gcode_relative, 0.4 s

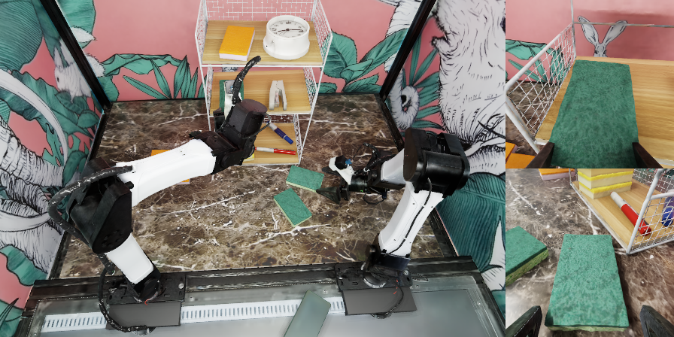R 306 -227 28, 37 85 -38, 91 -40 0, 84. L 392 58 277, 95 12 -29, 12 -99 0, 57. Camera -190 38 838, 57 -4 -82, -6 -100 0

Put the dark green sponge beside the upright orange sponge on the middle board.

T1 G91 G1 X1.1 Y1.5 Z-4.3 A0.0 B0.0 C0.0 S84.6
T2 G91 G1 X12.5 Y1.2 Z-3.5 A0.3 B-0.1 C0.2 S16.2
